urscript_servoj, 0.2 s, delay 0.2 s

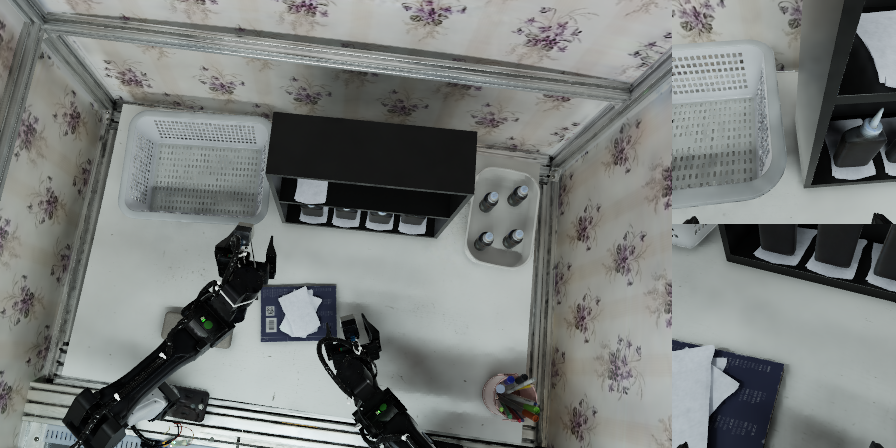R joints 52 71 22 16 24 14, 251 -81 102, 79 37 -48, 43 -90 2, 77. L joints -34 78 59 -14 -30 -20, 377 150 229, 88 3 -47, 4 -100 1, 75. Camera 157 -62 1481, 22 4 -97, 20 -98 1
servoj([0.9041, 1.2401, 0.3834, 0.2716, 0.4132, 0.2486]) # right
rq_move(48) # right
servoj([-0.5950, 1.3661, 1.0294, -0.2473, -0.5313, -0.3460]) # left
rq_move(54) # left

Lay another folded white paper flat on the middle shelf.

servoj([1.0534, 1.5084, 0.4728, 0.4816, 0.4541, 0.2911]) # right
rq_move(34) # right
servoj([-0.4438, 1.0942, 0.7665, -0.1669, -0.3628, -0.2268]) # left
rq_move(56) # left
